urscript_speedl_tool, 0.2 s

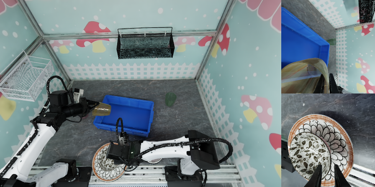R -116 778 198, -39 90 22, 92 35 18, 22. L -245 606 420, 70 43 57, 51 -86 2, 6. Camera 880, -1 77 63, 100 1 0

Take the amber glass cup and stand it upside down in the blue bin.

speedl(in_tool([0.075, -0.013, -0.096, 0.45, 0.05, 0.23]), a=5) # right
rq_move(196) # right
speedl(in_tool([0.000, 0.000, 0.000, 0.00, 0.00, 0.00]), a=5) # left
rq_move(255) # left
